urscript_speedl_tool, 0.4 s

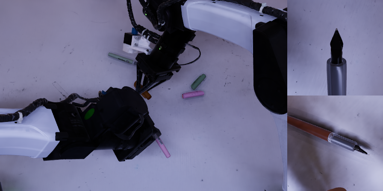R -1 617 410, -45 85 -28, 65 53 55, 17. L 21 609 280, 58 75 33, 66 -66 36, 10. Camera 695, 0 85 53, 100 0 0

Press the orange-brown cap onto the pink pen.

speedl(in_tool([0.004, -0.003, 0.028, 0.15, 0.00, 0.20]), a=5) # right
rq_move(252) # right
speedl(in_tool([0.010, 0.022, 0.021, 0.00, 0.00, 0.00]), a=5) # left
rq_move(255) # left
